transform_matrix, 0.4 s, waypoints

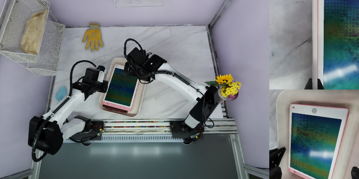R 276 14 179, 26 31 -91, -12 -93 -35, 95. L 253 197 68, 38 -26 -89, -26 -95 17, 4. Camera -45 4 911, 30 1 -95, -1 -100 -1
right matrix: 0.959 -0.119 0.256 0.276 -0.199 -0.928 0.314 0.014 0.200 -0.352 -0.914 0.179; gripper: 0.095
left matrix: 0.888 -0.256 0.381 0.253 -0.164 -0.952 -0.258 0.197 0.429 0.166 -0.888 0.068; gripper: 0.004

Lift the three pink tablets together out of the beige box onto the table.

right matrix: 0.981 -0.182 0.061 0.245 -0.191 -0.945 0.266 0.047 0.010 -0.273 -0.962 0.163
left matrix: 0.890 -0.244 0.385 0.254 -0.179 -0.964 -0.198 0.207 0.419 0.107 -0.901 0.055; gripper: 0.000
